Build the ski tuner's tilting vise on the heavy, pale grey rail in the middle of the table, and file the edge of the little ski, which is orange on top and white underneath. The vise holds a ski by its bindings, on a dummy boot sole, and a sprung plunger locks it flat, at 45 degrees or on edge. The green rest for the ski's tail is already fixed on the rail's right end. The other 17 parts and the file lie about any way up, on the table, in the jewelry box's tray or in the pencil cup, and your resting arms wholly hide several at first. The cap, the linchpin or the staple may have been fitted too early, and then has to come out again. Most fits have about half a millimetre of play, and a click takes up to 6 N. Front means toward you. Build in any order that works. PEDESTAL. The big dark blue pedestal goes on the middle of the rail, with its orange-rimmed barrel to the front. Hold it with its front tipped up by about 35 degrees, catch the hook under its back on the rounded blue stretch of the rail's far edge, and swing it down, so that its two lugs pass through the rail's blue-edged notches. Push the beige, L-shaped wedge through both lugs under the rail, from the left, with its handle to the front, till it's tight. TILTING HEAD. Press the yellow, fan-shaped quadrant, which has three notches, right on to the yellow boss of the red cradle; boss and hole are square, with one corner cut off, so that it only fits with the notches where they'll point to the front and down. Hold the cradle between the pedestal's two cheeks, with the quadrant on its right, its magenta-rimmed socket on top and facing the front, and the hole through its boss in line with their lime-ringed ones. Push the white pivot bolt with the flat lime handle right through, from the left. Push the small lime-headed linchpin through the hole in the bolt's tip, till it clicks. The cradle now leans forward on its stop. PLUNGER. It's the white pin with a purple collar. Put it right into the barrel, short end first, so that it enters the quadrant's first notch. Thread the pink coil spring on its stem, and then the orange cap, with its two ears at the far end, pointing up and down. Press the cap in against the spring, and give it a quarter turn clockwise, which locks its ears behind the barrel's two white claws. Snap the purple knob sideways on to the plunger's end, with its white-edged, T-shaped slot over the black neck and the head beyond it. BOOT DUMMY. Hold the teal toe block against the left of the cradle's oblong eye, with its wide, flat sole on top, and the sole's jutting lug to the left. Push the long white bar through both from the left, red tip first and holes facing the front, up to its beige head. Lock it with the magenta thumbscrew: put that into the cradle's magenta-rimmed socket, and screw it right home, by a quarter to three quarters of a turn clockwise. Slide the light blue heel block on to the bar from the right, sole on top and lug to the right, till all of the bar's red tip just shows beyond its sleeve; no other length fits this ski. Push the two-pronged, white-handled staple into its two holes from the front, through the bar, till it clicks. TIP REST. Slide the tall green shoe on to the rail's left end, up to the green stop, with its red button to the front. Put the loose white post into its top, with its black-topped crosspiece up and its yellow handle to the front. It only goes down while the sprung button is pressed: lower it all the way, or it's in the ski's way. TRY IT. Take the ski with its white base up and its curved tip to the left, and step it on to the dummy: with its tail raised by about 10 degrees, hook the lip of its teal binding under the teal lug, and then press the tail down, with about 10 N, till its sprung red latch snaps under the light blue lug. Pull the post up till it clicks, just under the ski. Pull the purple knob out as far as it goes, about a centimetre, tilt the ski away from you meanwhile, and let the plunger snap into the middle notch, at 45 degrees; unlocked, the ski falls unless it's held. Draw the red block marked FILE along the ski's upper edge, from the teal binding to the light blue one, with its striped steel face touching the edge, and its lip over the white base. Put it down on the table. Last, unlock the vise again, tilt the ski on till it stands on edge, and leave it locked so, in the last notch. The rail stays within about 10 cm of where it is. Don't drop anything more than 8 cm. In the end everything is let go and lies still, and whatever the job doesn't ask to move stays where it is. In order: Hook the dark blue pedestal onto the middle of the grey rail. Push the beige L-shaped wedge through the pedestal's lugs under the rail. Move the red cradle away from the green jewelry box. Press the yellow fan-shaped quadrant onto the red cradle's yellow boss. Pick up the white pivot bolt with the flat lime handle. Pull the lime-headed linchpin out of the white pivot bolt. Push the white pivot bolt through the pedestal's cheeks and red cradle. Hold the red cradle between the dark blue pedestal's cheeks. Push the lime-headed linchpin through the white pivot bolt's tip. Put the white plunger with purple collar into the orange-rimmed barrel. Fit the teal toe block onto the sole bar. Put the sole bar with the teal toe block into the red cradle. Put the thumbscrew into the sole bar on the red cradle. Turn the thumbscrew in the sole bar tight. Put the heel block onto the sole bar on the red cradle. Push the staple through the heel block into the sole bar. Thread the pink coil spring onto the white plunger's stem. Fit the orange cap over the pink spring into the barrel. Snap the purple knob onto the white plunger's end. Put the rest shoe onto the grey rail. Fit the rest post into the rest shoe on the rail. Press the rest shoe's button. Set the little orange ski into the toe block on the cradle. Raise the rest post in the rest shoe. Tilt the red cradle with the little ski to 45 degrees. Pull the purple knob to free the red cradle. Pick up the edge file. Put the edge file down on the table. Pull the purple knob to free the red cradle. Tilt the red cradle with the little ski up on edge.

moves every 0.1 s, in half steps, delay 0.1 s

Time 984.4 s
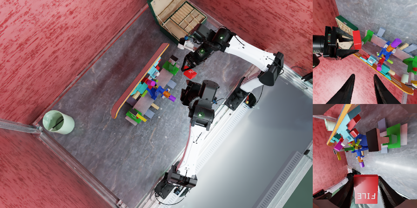C578 R530774351443571459552570549050 L529755326474569567463557427039

R452452461488482524490
R456456467489484522490
R457456465491484520490
R460460466492484518490
R466462470492486518490
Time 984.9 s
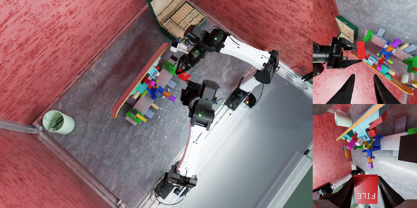C578 R523770346442565451543575550050 L529755326474569567463557427039

R471466474493488517490
R474468477493490515490
R474468477493490515490
R474468477493490515490
R476470477493490515490
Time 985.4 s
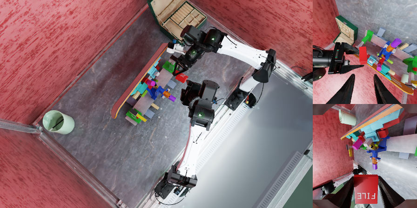C578 R520768344442562448538578550050 L529755326474569567463557427039

R480472479495490515490
R483474482496492513490
R486476485496494511490
R486478485496494511490
R487478487496494511490
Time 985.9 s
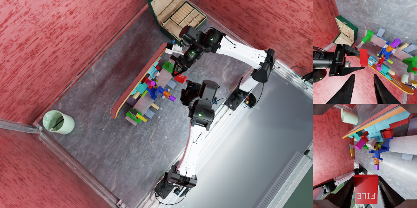C578 R519767343442561446536579550050 L529755326474569567463557427039

R487478487496494511490
R489480488497496510490
R492486493498496506490
R497494497
hold
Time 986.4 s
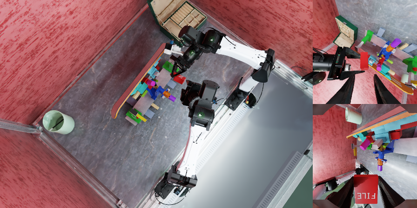C578 R517764341440557444531581550050 L529755326474569567463557427039

hold
hold
R502504501
R502504501
R502504501
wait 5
L494510513
L490518524501500498500
L488524532503500497500
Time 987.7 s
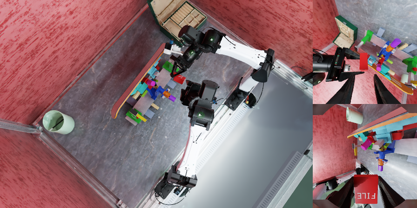C578 R517764341441557443531581550050 L528756326474570566464556426039

L496518532
L502516532
L504512533
L502514532
L502516528
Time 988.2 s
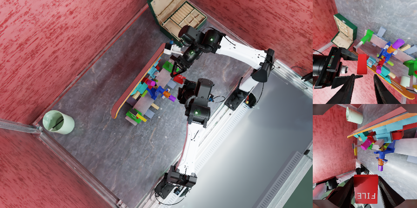C578 R517764341441557443531581550050 L526759329474570567465558427039

L503518528
L503522528
L503526530
L502528532
L503524528
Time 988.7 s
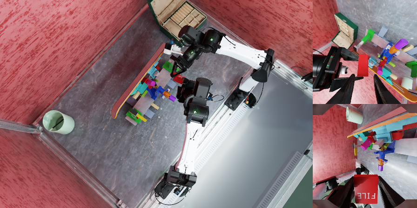C578 R517764341441557443531581550050 L525760331475569568466559427039

L504522527
L505520523
L506520521
L506520521
L507520519
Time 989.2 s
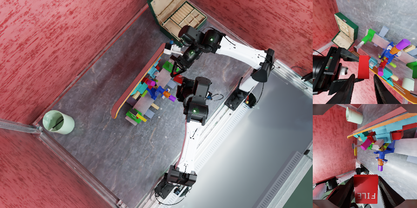C578 R517764341441557444531581550050 L525760332475569568465559427039

L505518516
L503510509
L503502505
hold
hold
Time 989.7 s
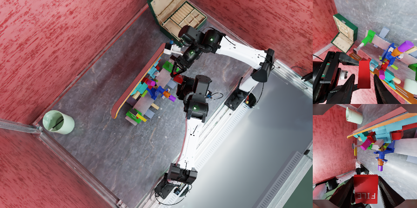C578 R517764341441557444531581550050 L526763334475569568464558427039

hold
hold
L500500500500500500461
L500500500500498500461
L502498501500500500478
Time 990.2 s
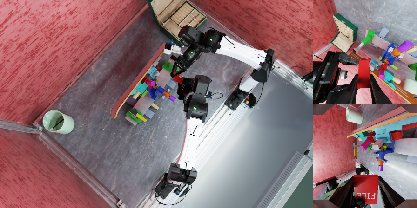C578 R517764341441557444531581550050 L526763334475569568464558427023

L500498500500500500478
L500498500500500500478
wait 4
R500500500500502500516
R500500500503502499516
R500500500503502499514
L501494498
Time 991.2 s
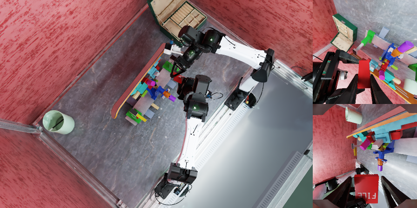C578 R517765341441558444532581550064 L526764334475570567464557427023

L501490498
R498496499 L499490497
R500496500 L499492497
R500494500 L499496497
R500494500 L501496498
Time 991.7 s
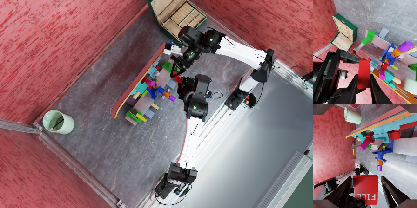C578 R517765341441559445533580550064 L526763334475570567464558427023

R500494500 L501496498
R500494500 L499496497
R500494500 L499496497
R500494500 L501496498
R500494500
R500494500
L498496499
L498496499
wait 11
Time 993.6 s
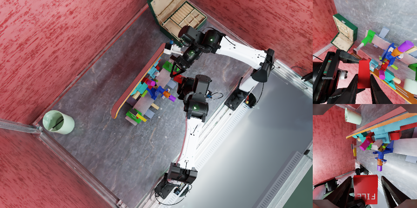C578 R517765341441559445533580550064 L526763334475569567464558427023

hold
R517484518
R536470537498502499500
R534472532
R538490531490504497500 L481488481503496490490
R544506519483504493500 L462474462507494479490
R550508520480508491500 L444466446509490471490
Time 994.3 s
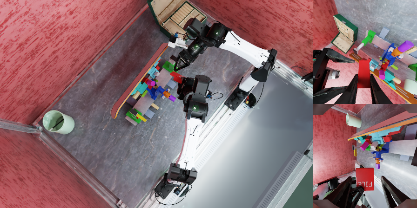C578 R522760347439558447534580549064 L524761332477569569466560428023

R557512527474514489500 L437468440509488467490
R555518524470516488500 L447482443505492464490
R551522518470514488500 L459500451501494465490
R546526519466516487500 L458510455500494462490
R543526522464518486500 L456508454501496458490
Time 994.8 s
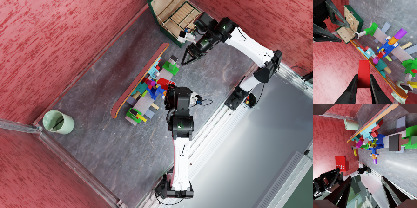C578 R532762354436556447544583534064 L510750320483565574485573433023

R536522518468516490500 L466510464502496463490
R531522521466518489500 L463510465503496457490
R528522524462522488500 L462512469507498454490
R521526534456526486500 L449522475506496447490
R513528538452530485500 L447526481510496444490
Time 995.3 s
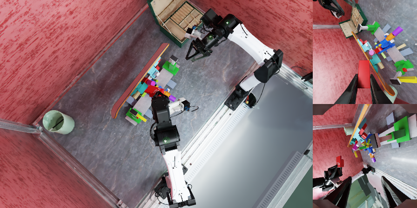C578 R538765361431551449552584515064 L495747311491563577509578438023

R498532539451530484500 L454530498513498441490
R486538544447530481500 L455532511517498442490
R471538552447532481500 L455536523520498444490
R464538553451532484500 L454542533520498444490
R473528539460524487500 L470538534516502457490
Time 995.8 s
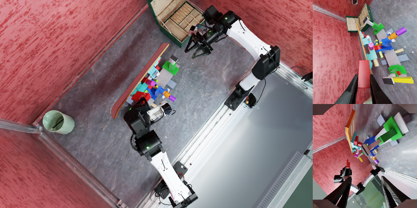C578 R535769369427547450560578485064 L482752308502556583539576447023

R472526533463522490500 L474538536512502462490
R473526531466520489500 L477536532512502468490
R473526531468518490500 L472540529510502470490
R476528528470516490500 L472544527507500471490
R481526519475512494500 L482538524505502477490
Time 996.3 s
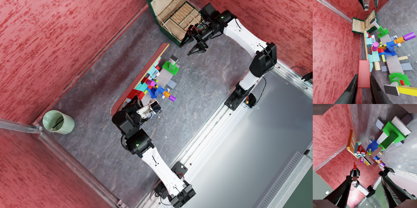C578 R531771375424544453562572467064 L476756312509549586552572454023

R487520513482508496500 L485534520505502478490
R494518506484504497500 L486530518504502480490
R499520504486502498500 L487532515502502482490
R499520502486502498500 L489540513499502483490
R499520502486502498500 L491542514499502485490
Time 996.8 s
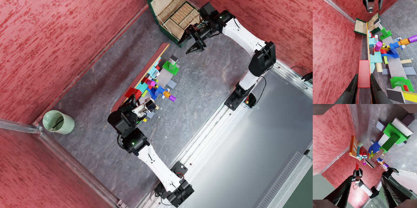C578 R529771376422543454561570463064 L474757313511546588557570457023

R500520500489500496500 L489546513498502487490
R499514502492500498500 L489546513498502487490
R502506501 L490542511497502489490
L494536511497504489490
L495532509497504489490
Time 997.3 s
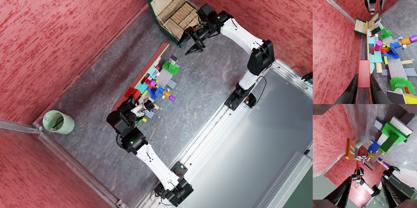C578 R529774376423541452562568459064 L473759314511545589558570457023

L496532507497504489490
L496532507497502491490
L498532508497502491490
L498530508497502491490
L499518504498502493490
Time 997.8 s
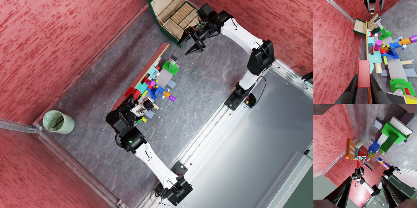C578 R529774376423541452561568459064 L473762315514546588560567456023

L499504502
hold
hold
hold
hold
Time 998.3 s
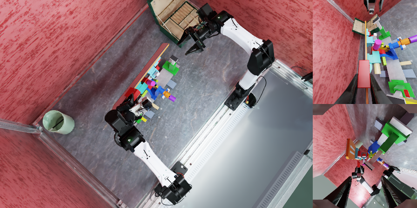C578 R529774376423541452561568459064 L473763315515545588561566456023

hold
L496506501496500494490
L488512505491500489490
L486518506491500489490
L488520505494500492490
L497518501
L502514501
L502516501
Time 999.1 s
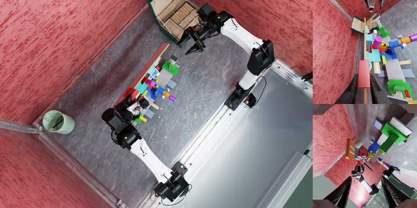C578 R529774376423541452561568459064 L471767316517547587563562454023

L500518500
L498524499
L496524499
L496528499494496498490
L494534498492496498490
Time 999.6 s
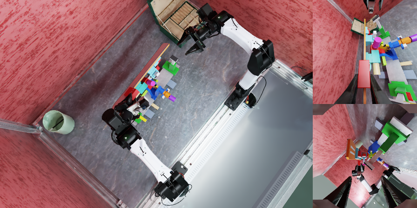C578 R529774376423541452561568460064 L471767317518545588563563455023

L494532498492496498490
L495532496490496497490
L495532496490494497490
L495532496490494497490
L495532496489494496490
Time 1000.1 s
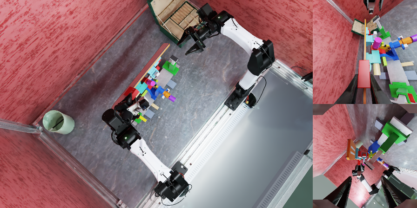C578 R529774376423541452561568460064 L471767317519543588562564455023

L495532496489494496490
L497532497489494496490
L495532496489494496490
L497530495489494496490
L496530494489494496490
L508528507489496496490
L521528519489496496490
L528528530489496496490
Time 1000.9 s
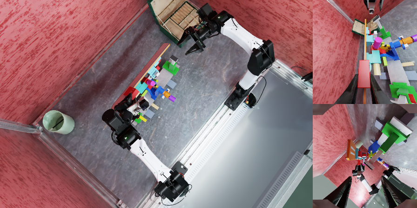C578 R529774376423541452561568460064 L471767318518543588562565456023

L532528538489496496490
L528528536492496493490
L526528538492498491490
L525528540492498491490
L527528540492498493490
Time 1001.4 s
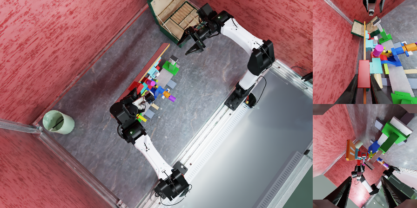C578 R529774376423541452561568460064 L477768325518543588562565456023

L529528541492498493490
L529528541490498493490
L529528541490498491490
L528528543488498492490
L529530541488498492490
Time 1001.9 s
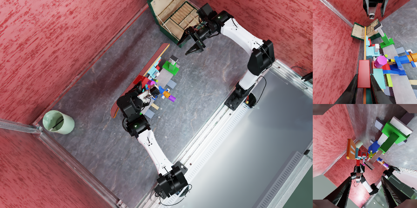C578 R529774376423541452561568460064 L482767333519541589561566456023

L528530543488496492490
L529530541488496492490
L528530543487496494490
L528530543487496494490
L528530543489496494490
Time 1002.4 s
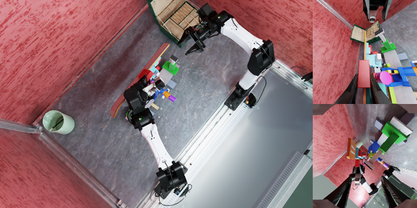C578 R529774376423541452561568460064 L488767341520542589562565456023

L529530541489496494490
L529530541489496494490
L528530543487496494490
L528530543487498496490
L526530542489498494490
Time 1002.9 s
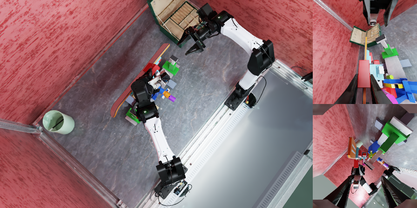C578 R529774376423541452561568460064 L494767348520541589562565456023

L525530540491498495490
L525530540491498495490
L528530543490498497490
L528530543490498497490
L524528537490496497490
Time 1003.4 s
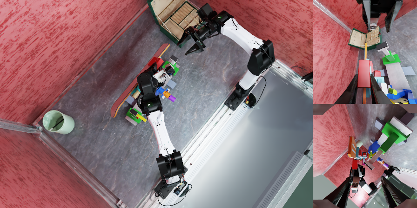C578 R529774376423541452561568460064 L500768356521541589563564455023

L517528531489496496490
L510528520490496499490
L509528518490496499490
L508526515490498499490
L510526520490498499490
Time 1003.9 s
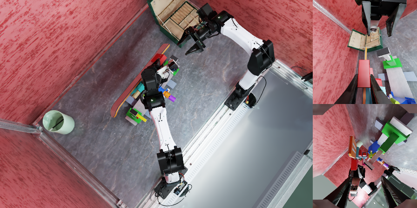C578 R529774376423541452561568460064 L502768359521541589563564456023

L512526521490498499490
L513526519490498499490
L508524515490496499490
L505524510490496499490
L502524507490498499490
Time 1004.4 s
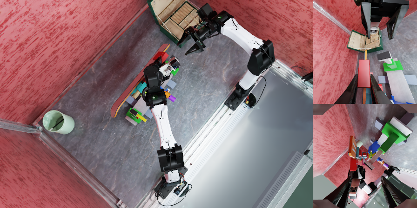C578 R529774376423541452561568460064 L504768362521541589563563455023

L500524506490498499490
L500524506490498499490
L500524506492498499490
L501524504492498499490
L499522502492498498490
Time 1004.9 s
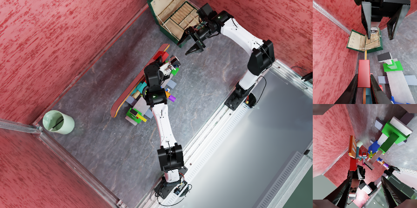C578 R529774376423541452561568460064 L505768363521542588563563455023

L498522499494498498490
L498522499494498498490
L498522499494498500490
L502508501498500499490
L504494499502502501490
L504466493498500499490
L505440485494498500490
L510406470487498506490
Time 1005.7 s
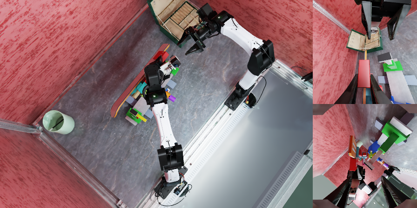C578 R529774376423541452561568460064 L504768363520545587564561453023

L515376454486498512490
L520374433482498522490
L524394413480500529490
L518438420481502525490
L512472411474502529490
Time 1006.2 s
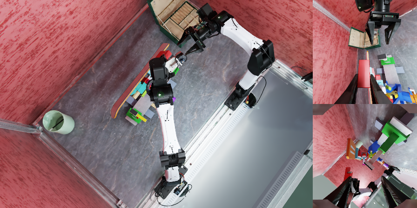C578 R529774376423541452561568460064 L508751354513559579560559446023

L507478406472504533490
L505466426487504527490
L506468424488508530490
L502476415486508531490
L503464425493508527490
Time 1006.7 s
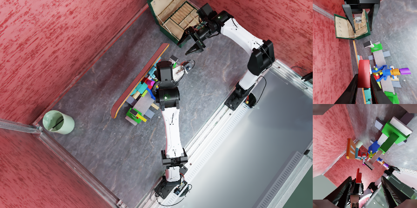C578 R529774376423541452561568460064 L509758341503578563551553432023

L504458415497510528490
L500460408496512530490
L499458418500512527490
L499462420500514527490
L497474419497514528490
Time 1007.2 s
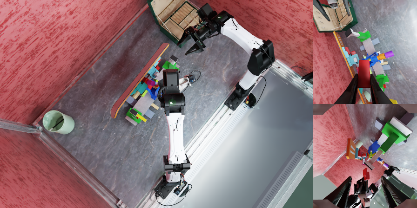C578 R529774376423541452561568460064 L510761327493586550540548422023

L495478425498514527490
L495480425498514527490
L491484424498516527490
L492486428498514527490
L490490427498516527490
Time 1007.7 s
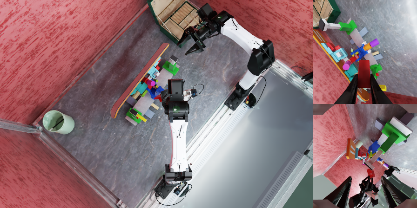C578 R529774376423541452561568460064 L509769312483592536527539412023

L487494429498516527490
L487498431498516525490
L486500432498518525490
L485506434496518524490
L486508441499518523490
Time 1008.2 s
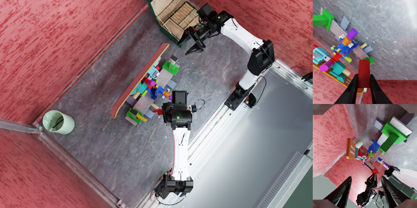C578 R529774376423541452561568460064 L508777297472593523514528405023

L484512444499518523490
L482516446499520523490
L484514453501518521490
L483520457501518521490
L481524460501520521490
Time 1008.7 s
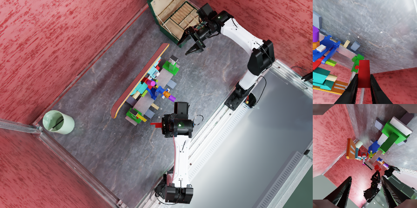C578 R529774376423541452561568460064 L505787284462591513502515401023

L480532458499520523490
L485512476503516516490
L487518483506514514490
L487528483506514514490
L486548472501516515490
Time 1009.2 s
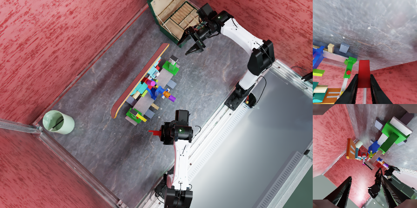C578 R529774376423541452561568460064 L502798275453588508493505400023

L488526484505514512490
L490528497510512509490
L492532504512512508490
L492542499510512507490
L492534504511510506490
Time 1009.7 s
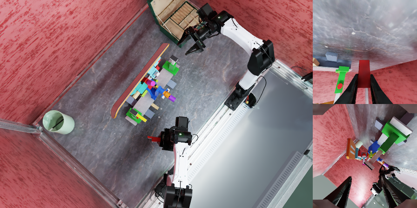C578 R529774376423541452561568460064 L500811268447585503487496401023

L494524511515508505490
L498516514516508503490
L499506516514508502490
L500502519515506500490
L500502519515506500490
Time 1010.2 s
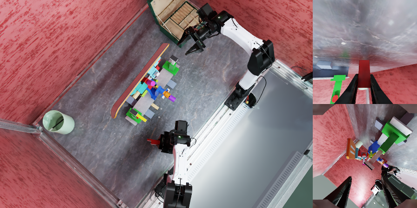C578 R529774376423541452561568460064 L500817267446584505486497401023

L500506515512506502490
L500506515510506501490
L499504516510506501490
L499504516510504501490
L500502515510504501490
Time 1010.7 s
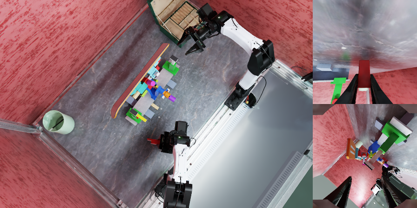C578 R529774376423541452561568460064 L500821267446584506485498401023

L500496515508504501490
L500492513510504501490
L500488513511504499490
L500488513511504499490
L498488512509504499490
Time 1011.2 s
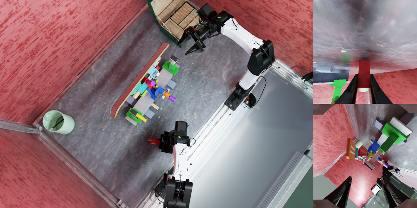C578 R529774376423541452561568460064 L500822267445584506485498401023

L499488510508504501490
L499488510508504501490
L500490506506502500490
L499494504
hold
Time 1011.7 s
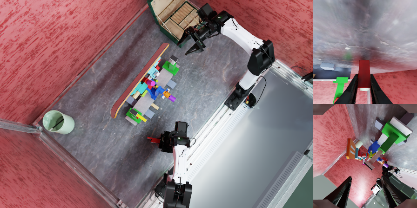C578 R529774376423541452561568460064 L500821269446583510483501401023

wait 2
L500506500
L499512502
L500512500
L500512500
L500514500
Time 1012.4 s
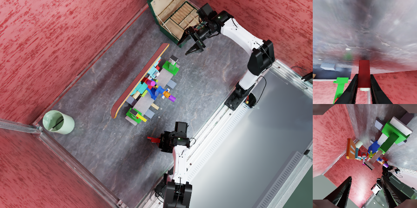C578 R529774376423541452561568460064 L500821269446583511483502402023

L500516500
L501518498
L501514498
L501510498
L500506500
